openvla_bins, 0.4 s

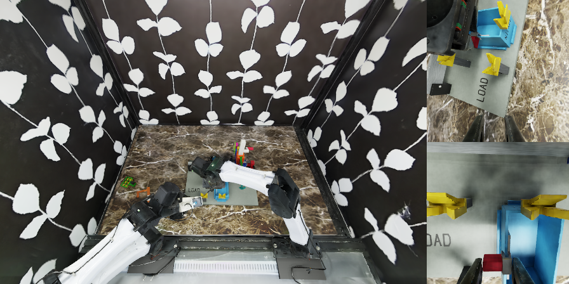R 4 208 859, 1 40 92, 100 1 -1, 28. L -110 260 752, 47 13 88, 19 95 -24, 21. Camera 883, 1 -63 -77

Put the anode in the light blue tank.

128 130 130 128 128 128 0 128 128 128 128 128 128 57
